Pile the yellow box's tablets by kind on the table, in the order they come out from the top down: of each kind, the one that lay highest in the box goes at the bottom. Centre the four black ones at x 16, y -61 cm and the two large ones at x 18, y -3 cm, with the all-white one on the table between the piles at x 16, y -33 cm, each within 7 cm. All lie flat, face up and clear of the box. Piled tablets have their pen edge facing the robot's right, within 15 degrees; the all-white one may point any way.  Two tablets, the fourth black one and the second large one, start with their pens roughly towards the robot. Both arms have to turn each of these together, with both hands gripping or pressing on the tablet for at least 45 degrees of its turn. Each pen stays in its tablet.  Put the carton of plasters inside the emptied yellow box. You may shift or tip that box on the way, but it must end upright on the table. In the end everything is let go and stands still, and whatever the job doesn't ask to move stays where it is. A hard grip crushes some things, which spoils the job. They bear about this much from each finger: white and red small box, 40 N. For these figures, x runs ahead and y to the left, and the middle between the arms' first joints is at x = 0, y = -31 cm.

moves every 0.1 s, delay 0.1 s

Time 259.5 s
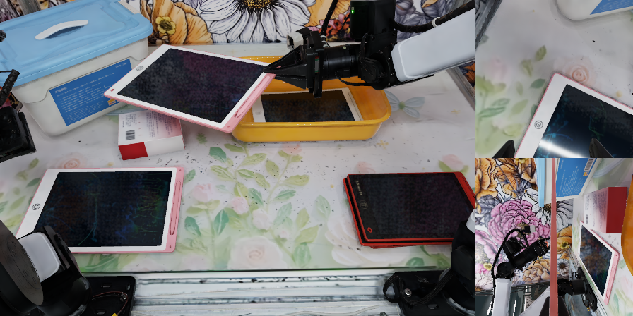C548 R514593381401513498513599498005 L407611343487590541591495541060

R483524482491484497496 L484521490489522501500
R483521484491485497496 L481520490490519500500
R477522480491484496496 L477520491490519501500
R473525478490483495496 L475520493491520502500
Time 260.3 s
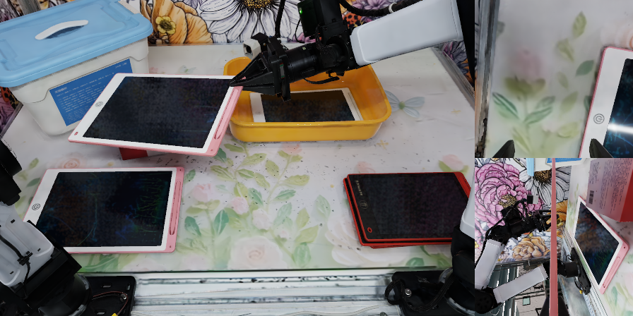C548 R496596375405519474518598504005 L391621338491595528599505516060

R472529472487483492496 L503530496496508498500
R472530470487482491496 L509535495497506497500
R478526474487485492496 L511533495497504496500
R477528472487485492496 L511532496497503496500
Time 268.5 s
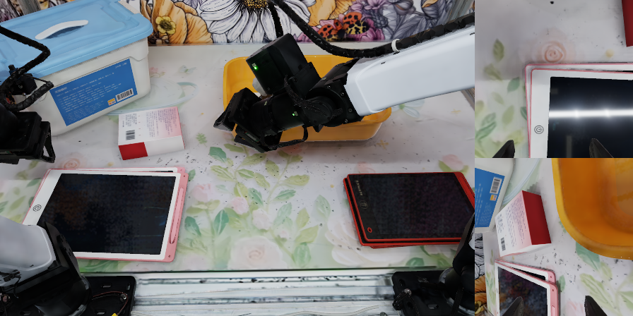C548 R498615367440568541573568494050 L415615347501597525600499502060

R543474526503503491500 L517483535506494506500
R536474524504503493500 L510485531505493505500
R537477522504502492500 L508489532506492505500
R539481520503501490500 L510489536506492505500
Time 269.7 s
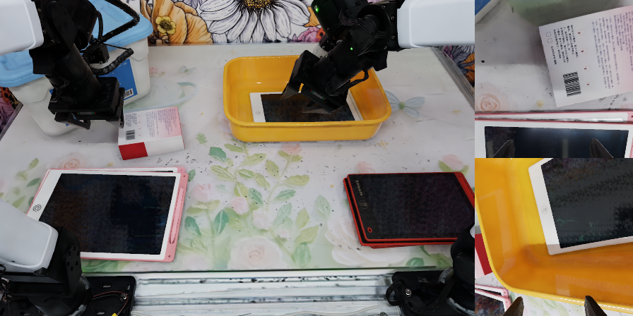C548 R531611382459584535586549483050 L441613368501597526600499501060

R548497523499501486500 L521490548510495504500
R541496520500501487500 L516490542510495503500
R541496518500500487500 L515491542510494503500
R543497517499499486500 L517491543510494503500
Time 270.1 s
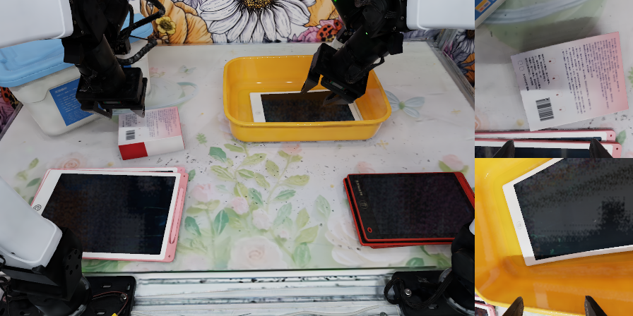C548 R541611386466589531589541480050 L450613376500596528600499501060

R551497522499500484500 L524491548511496503500
R544497519500501486500 L518492542510496503500
R544497517499500485500 L518492542510495503500
R546498516499500484500 L519492543510495503500
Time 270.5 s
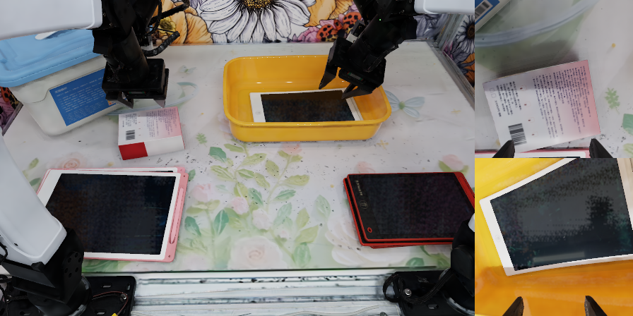C548 R552612391473592527591534478050 L459614384500595530600499501060

R554498521498501482500 L525492547510496503500
R548498517499501484500 L519493540510496503500
R548497516498500483500 L518493541510496502500
R550497515498500483500 L519493542509495502500
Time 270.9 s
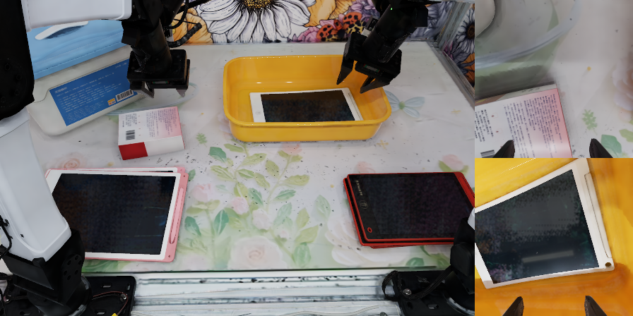C548 R562613397481595524594525476050 L468614392501595532600499500060

R554497518497501482500 L524493546509496502500
R549497514498501483500 L520494539508496503500
R545498511497500484500 L515496532507496503500
R539497508497499485500 L510496529507496504500
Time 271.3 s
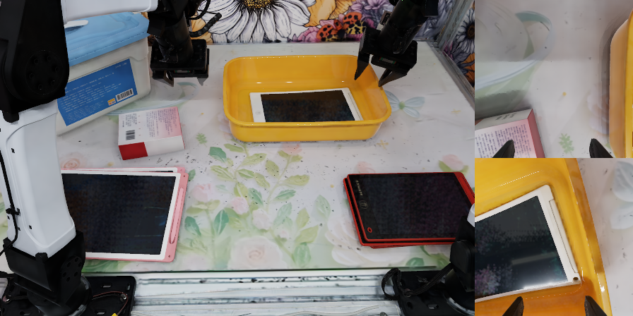C548 R573613402489597521595516474050 L477614401502594535600498500060

R538496508498500486500 L508496529507496504500
R536496507498500486500 L507497527507496504500
R532495506499500487500 L505497524506496503500
R529495505499500488500 L502497522506496503500
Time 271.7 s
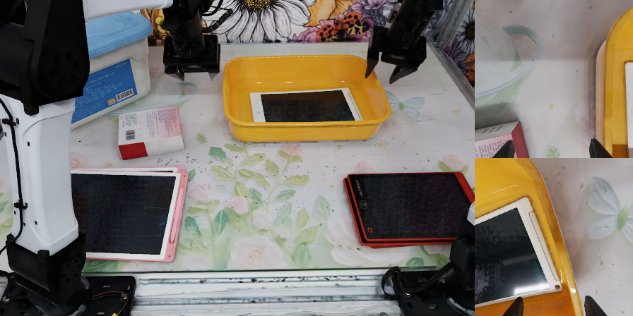C548 R579614405494598519596511474050 L482614405502593537600498500060

R527495504499501489500 L501497521506497503500
R527495504499501489500 L501497521506497503500
R527496505499501489500 L502497521506497504500
R527496505499501489500 L502497521506497504500
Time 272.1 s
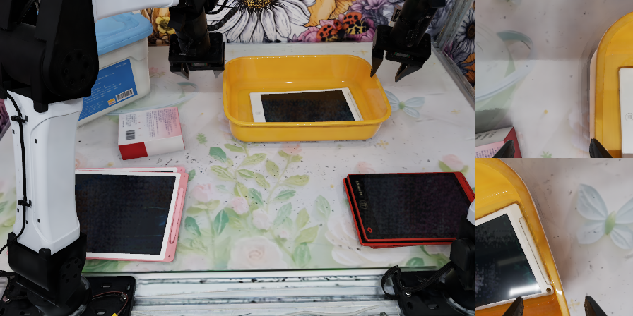C548 R582614406497598517596508474050 L484614407502593537600498500060

R525495503500501490500 L500497519506497504500
R522495502500501490500 L497497517506497503500
R519494501500500491500 L495498516505496503500
R518494501500500491500 L494497516505496503500
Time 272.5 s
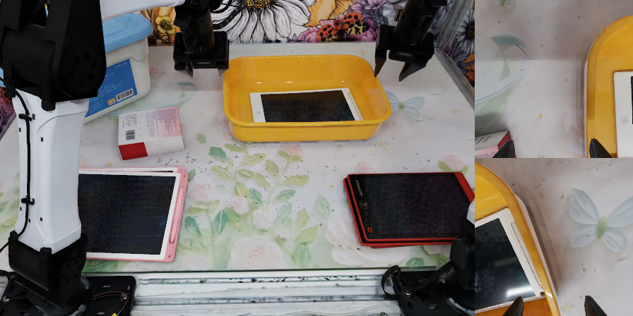C548 R584614406499599516596506473050 L485614408502593537600498500060

R517494502501500492500 L494497516506496503500
R517495502501501492500 L494497516506497503500
R515496501501501492500 L495498514505497503500
R512496501500501494500 L497498512504498502500
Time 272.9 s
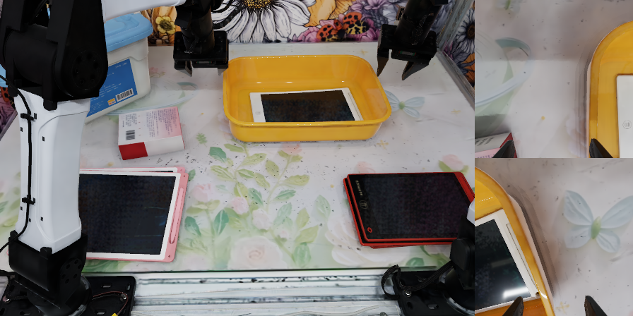C548 R586613407502599517596502473050 L485614410499592539600500502060

R507497500500500496500 L499498508503499501500
R504498501 L499498504
L500498502
hold
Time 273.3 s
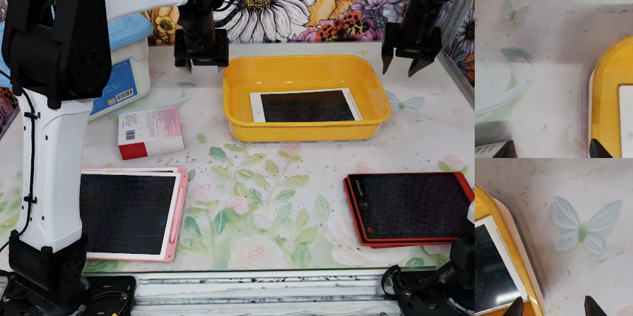C548 R588612407506598517596498473050 L484613412498591541600502503060

hold
hold
hold
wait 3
R499504499500500501527 L500505499500500500490
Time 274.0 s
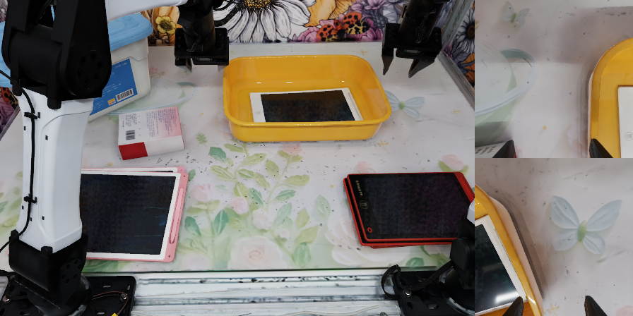C548 R589613407506598517596498473050 L484613412498591542600501503060

R499508499500500501527 L499509499500500500490
R499512499500500501514 L499513499500500500494
R499516497 L498517498
R498522498 L498518498
